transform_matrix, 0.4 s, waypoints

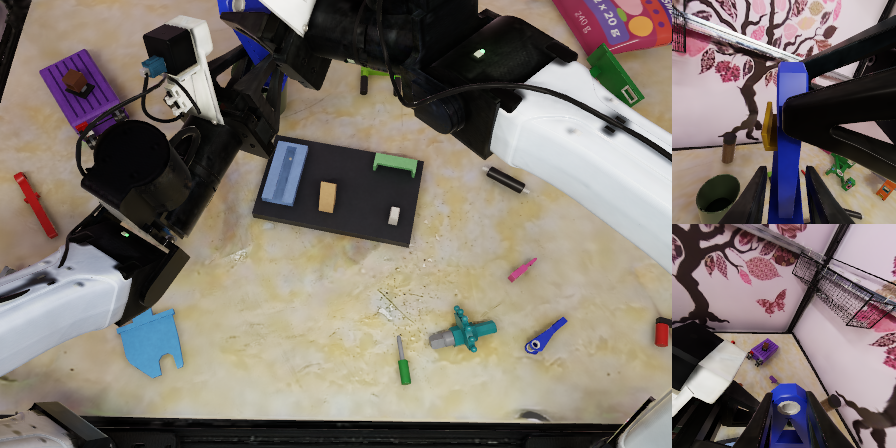R 378 102 339, 45 85 -25, 86 -35 37, 30. L 378 96 267, 89 -44 11, -45 -86 25, 35. Camera -2 12 712, 41 1 -91, 1 -100 -1
right matrix: -0.226 0.862 0.453 0.378 0.384 -0.349 0.855 0.102 0.895 0.368 -0.252 0.339; gripper: 0.030
left matrix: 0.014 -0.452 0.892 0.378 0.269 -0.857 -0.439 0.096 0.963 0.246 0.109 0.267; gripper: 0.035

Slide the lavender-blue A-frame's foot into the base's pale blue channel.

right matrix: -0.226 0.862 0.453 0.378 0.385 -0.349 0.855 0.102 0.895 0.367 -0.253 0.339; gripper: 0.000
left matrix: 0.006 -0.453 0.892 0.378 0.263 -0.860 -0.438 0.096 0.965 0.237 0.114 0.267; gripper: 0.000
